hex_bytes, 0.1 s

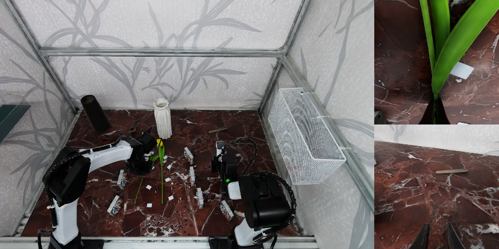R 155 799 485, -9 42 90, 99 -7 13, 24. L -202 854 408, 0 100 0, 99 0 -17, 2. Camera 867, 1 76 64, 100 -1 0

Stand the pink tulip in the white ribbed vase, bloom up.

800800800800800800BFF7F680A76C7E8850812FFF
